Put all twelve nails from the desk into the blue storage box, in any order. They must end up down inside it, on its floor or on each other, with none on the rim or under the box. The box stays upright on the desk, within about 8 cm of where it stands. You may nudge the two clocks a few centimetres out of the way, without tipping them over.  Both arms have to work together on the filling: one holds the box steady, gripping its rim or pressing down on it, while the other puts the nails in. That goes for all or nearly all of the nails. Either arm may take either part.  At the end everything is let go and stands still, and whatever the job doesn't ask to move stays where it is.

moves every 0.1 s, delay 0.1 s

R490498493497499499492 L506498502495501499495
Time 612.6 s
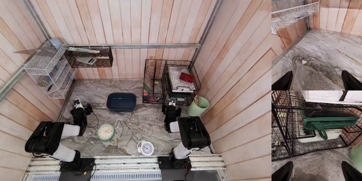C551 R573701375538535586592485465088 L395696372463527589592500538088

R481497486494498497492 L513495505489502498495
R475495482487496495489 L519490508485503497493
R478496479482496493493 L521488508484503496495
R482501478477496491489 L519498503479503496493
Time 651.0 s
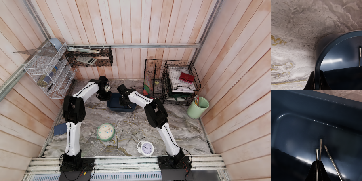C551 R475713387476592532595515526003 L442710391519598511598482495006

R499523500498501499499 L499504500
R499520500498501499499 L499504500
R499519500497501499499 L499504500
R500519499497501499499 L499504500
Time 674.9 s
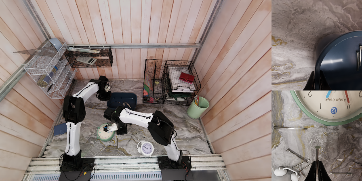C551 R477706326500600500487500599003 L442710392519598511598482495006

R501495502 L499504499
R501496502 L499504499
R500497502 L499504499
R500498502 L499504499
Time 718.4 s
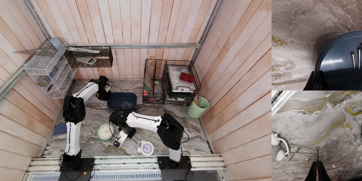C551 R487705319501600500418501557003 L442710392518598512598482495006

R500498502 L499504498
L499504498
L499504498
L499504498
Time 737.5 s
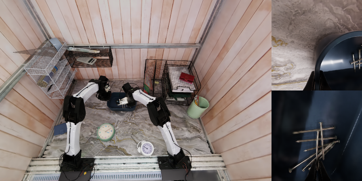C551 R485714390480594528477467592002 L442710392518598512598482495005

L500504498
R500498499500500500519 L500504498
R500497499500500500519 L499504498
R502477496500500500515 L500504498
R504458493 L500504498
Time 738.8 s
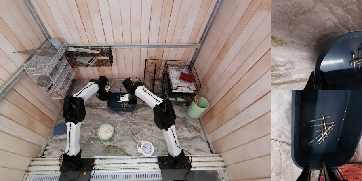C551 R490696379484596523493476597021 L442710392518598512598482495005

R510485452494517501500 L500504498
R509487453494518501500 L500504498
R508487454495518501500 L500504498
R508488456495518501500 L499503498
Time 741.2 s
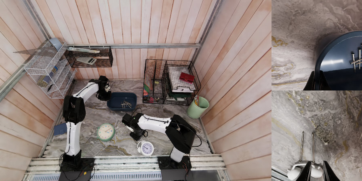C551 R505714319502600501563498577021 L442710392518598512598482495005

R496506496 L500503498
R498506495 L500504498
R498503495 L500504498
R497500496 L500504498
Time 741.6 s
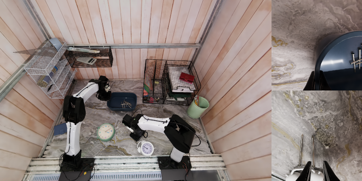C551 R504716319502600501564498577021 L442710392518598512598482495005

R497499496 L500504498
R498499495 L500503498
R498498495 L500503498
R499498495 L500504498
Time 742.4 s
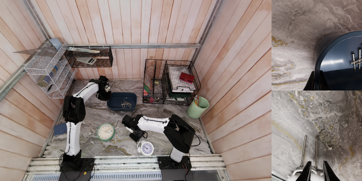C551 R503717318500600500563499578021 L442710392518598512598482495005

R501498499 L500504498
L500504498
L500504498
L500504498
L500504498
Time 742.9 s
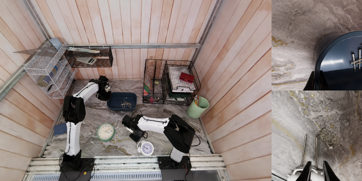C551 R504716317501600500563499578021 L442710392518598512598482495005

L500504498
L500504498
L500504498
L500504498
L500504498
L500504498
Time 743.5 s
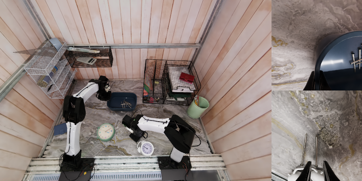C551 R504716317501600500563499578021 L442710392518598512598482495005

L500504498
R500506499 L500503498
R501511497 L500504498
R501515497 L500503498
R500516499 L500504498
R497516502 L500503498
R497517503 L500503498
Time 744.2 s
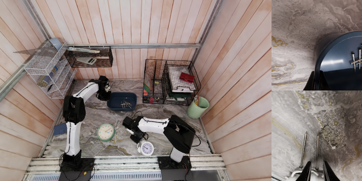C551 R504719316501600500562499578021 L442710392518598512598482495005

R498519502 L500503498
R499520501 L500504498
R500513500 L500503498
R501505500 L500504498
R500505500500501499480 L500504498
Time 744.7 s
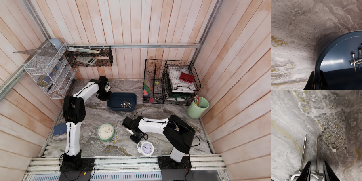C551 R504719316500600501562499578021 L442710392518598512598482495005

R500505500500501499480 L500504498
R500506501500501499493 L500504497
R500506502 L500504497
R500506502 L500504498
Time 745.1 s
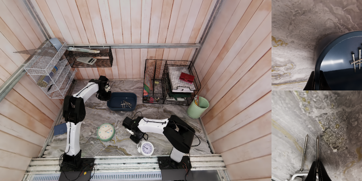C551 R504719316500600501562500578003 L442710392518598512598482495005

R500506502 L500504498
R500496501 L500503498
R500487501 L500504498
R499475504 L500503498
R497463508 L500503498
R494458515 L500503498
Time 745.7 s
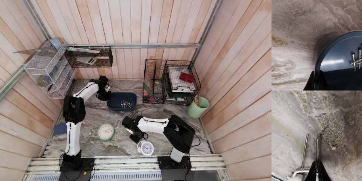C551 R503717317501600500563500578003 L442710392518598512598482495005

R495457519 L500503498
R500470513 L500504498
R505484505 L500503498
R509495498498498497499 L500504497
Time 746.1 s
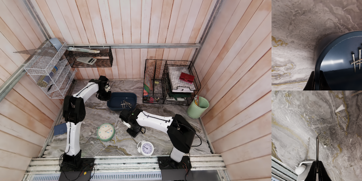C551 R499706322498600502564500577003 L442710392518598512598482495005

R507496498499498497499 L500503498
R504496500 L500504498
R502497501 L500504498
R500496503 L500503498
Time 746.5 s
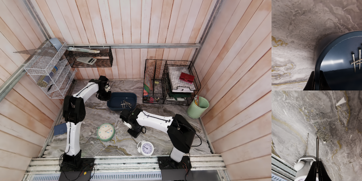C551 R501706321501600500563500578003 L442710392518598512598482495005

R499497503 L500503498
R499498503 L500504498
R499499502 L500504498
L500504498
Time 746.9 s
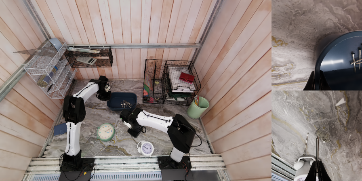C551 R501705321501600500562499579003 L442710392518598512598482495005

L500503498
L500504498
L500504497
R495496515502502502499 L500503498
R491493529504504504499 L500503498
R491494530504504504499 L500504498
R491498532504503503499 L500503498
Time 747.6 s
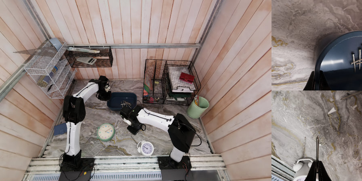C551 R500702327497600504565499576003 L442710392518598512598482495005

R490500533504502502499 L500504498
R487498539505503503499 L500504497
R485497543505504504499 L500503498
R486497543505504505499 L500504497
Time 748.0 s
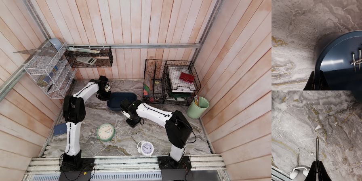C551 R497700338494599509568498573003 L442710392518598512598482495005

R486498542505503505499 L500504498
R486498541505503505499 L500504497
R484497542505503505499 L500504497
R483498543505503505499 L500504498
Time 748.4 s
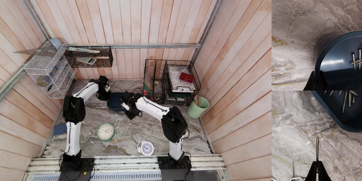C551 R493697352490598515572497569003 L442710392518598512598482495005

R483498543505503505499 L500503498
R484499543505504506499 L500504497
R484500542505504506499 L500503498
R483506542505504506499 L500503498
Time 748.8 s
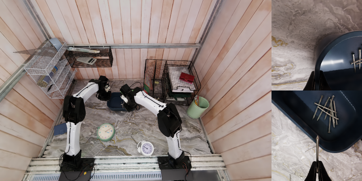C551 R489694366485597522576497565003 L442710392518598512598482495005

R482513543505504507499 L500503498
R482518542504504507499 L500503498
R482529536503503506499 L500504497
R482535530503502506499 L500503498
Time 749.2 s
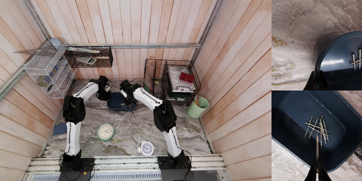C551 R486696379483595528579497561003 L442710392518598512598482495005

R482537522502501505499 L500503498
R484531517502500505499 L500504497
R486529512501500504499 L500504497
R489527509501500504499 L500503497
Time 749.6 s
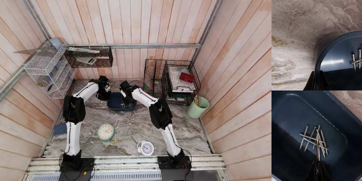C551 R483704385481594530580497560003 L442710392518598512598482495005

R491528506500500503499 L500504497
R493529504 L500504498
R493528502 L500504497
R494527501 L500503498
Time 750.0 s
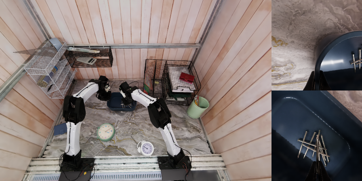C551 R482708387480593532580497560003 L442710392518598512598482495005

R494526500 L500503498
R495526500 L500504497
R495526500 L500503498
R496524499498500502499 L500504497
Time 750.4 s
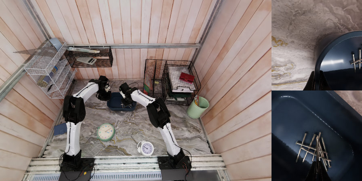C551 R481711388480592532580497560003 L442710392518598512598482495005

R496521499498500502499 L500503497
R496519498497500502499 L500504497
R496517498 L500504497
R496517498 L500504498
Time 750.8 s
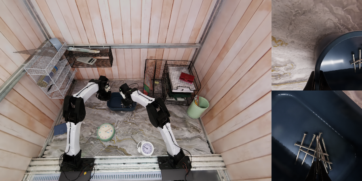C551 R481712388479592532580497560003 L442710392518598512598482495005

R496516498 L500504498
R497514498 L500504497
R498510498 L500503497
R499504499 L500504497
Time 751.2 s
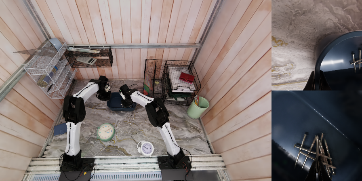C551 R480716388478593530580499560003 L442710392518598512598482495005

L500504497
L500504497
R501501499 L500503497
R501501499 L500503497
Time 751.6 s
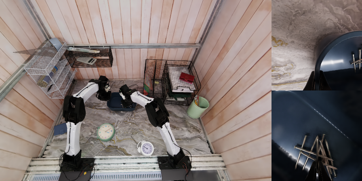C551 R480716388478593530580500560003 L442710392518598512598482495005

L500504497
R501501499 L500504497
L500504497
R501501499 L500503497
R501501499 L500504497
L500503497
R501501499 L500503497
L500503497
L500504497
L500504497
L500503497
L500503497
R501499499500500499519 L500504497
R501498500500500499519 L500503498
R503480497500500499514 L500503498
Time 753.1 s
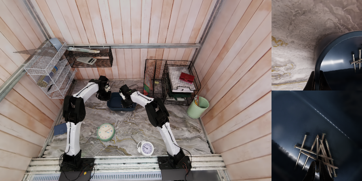C551 R480716388478593530580500560013 L442710392518598512598482495005

R504462495 L500503497
R506441490 L500504497
R506422487502499500500 L500503497
R504426491503499502500 L500503497
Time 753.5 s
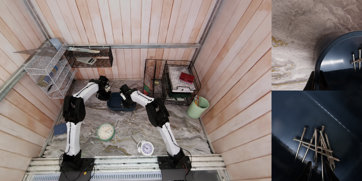C551 R483714385482595525580500560020 L442710392518598512598482495005

R505428480503499501500 L500504497
R509438463499499498500 L500504497
R511455451497499496500 L500503497
R509467446497498496500 L500503497
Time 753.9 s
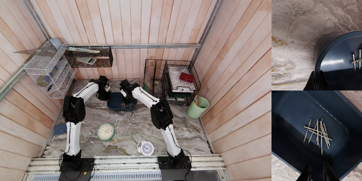C551 R485698379483596523580500560020 L442710392518598512598482496005

R510478448497499496500 L499503497
R509483453498500497500 L500503497
R508485457499500498500 L500503497
R507485458500500498500 L500503497
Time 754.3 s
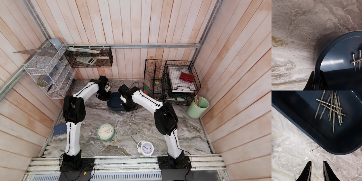C551 R488697362489598514579500562020 L442710392518598512598482496005

R506484458500500499505 L500503497
R506484458500500499505 L500503497
R507485458500500499500 L500503497
R507486458499500499500 L500503497
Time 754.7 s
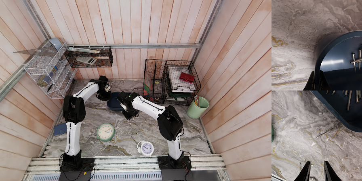C551 R491698347493599509578500563024 L442710392518598512598482496005

R507488458499500499500 L500503497
R507489458499500498500 L500503497
R508494458498500498500 L500503497
R508497458498500499500 L500503497
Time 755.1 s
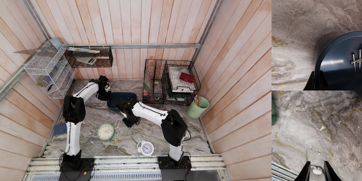C551 R493699333498600504577499564024 L442710392518598512598482496005

R508501459498501499500 L500503497
R505508467 L500503497
R500513476501501502500 L500503497
R497515484502501504500 L500503497
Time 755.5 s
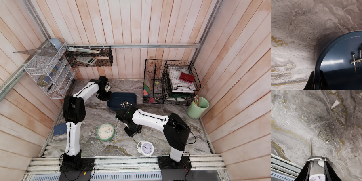C551 R497705320505600499576497565024 L442710392518598512598482496005

R493511490503501506500 L500503497
R490503495503501507500 L500503497
R489501499503500507500 L500503497
R489500501504500507500 L500503497
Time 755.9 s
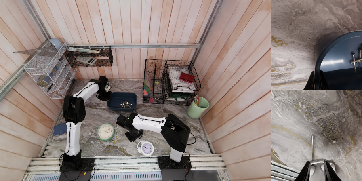C551 R499711316506600498577497564024 L442710392518598512598482496005

R491503500503500505500 L500503497
R492503500503499505500 L500503497
R492502501502499504500 L500503497
R493503501502499504500 L500503497
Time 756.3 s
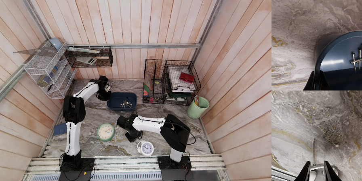C551 R498714316503600499577498563024 L442710392518598512598482496005

R493503500502499503500 L500503497
R494505499501499503500 L500503497
R494502500 L500503497
R494499500 L500503497
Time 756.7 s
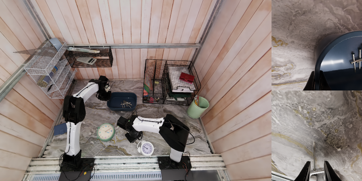C551 R498716316503600500577498563024 L442710392518598512598482496005

R494496500502499502500 L500503497
R495496500 L500503497
R495496500 L500503497
R496496500 L500503497
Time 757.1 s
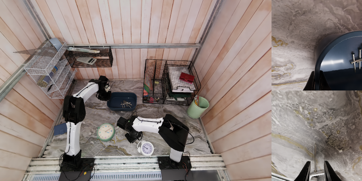C551 R497717316502600500577499564024 L442710392518598512598482496005

R497496501 L500503497
R497496501 L500503497
R498496501 L500503497
R498496501 L500503497
R498496501 L500503497
R498496501 L500503497
R498496501 L500503497
R498497502 L500503497
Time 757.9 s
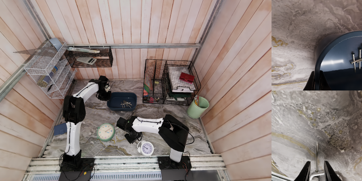C551 R497717315502600500577499564024 L442710392518598512598482496005

R499498502 L500503497
L500503497
L500503497
L500503497
L500503497
L500503497
L500503497
R500505500 L500503497
R500511499 L500504497
R500515499 L500503497
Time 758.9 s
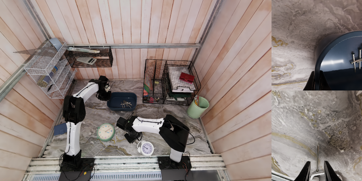C551 R496716316500600501577499564024 L442710392518598512598482496005

R502519498 L500503497
R505522496 L500503497
R506524496498500497500 L500503497
R507525495497500497500 L500503497
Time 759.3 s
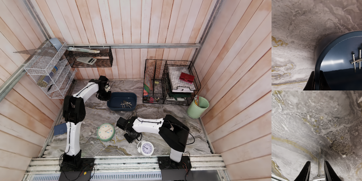C551 R494718316497600503577501564024 L442710392518598512598482496005

R507526495497500496500 L500503497
R507514495497500496500 L500503497
R508505495497500496500 L500503497
R508505495497500496477 L500503497
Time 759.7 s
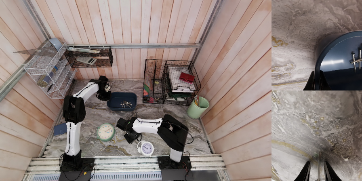C551 R494719316497600503577501564024 L442710392518598512598482496005

R507506495497500496477 L500503497
R507506495497500497491 L500503497
R506506496497500497500 L500503497
R506506496498500497500 L500503497
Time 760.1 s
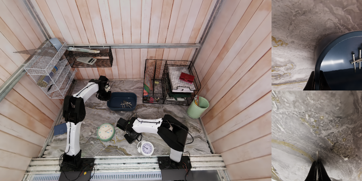C551 R495719316498600502577500564002 L442710392518598512598482496005

R506506496498500497500 L500503497
R506497496498500497499 L500503497
R505488496498500497499 L500503497
R503475500 L500503497
R499464506 L500503497
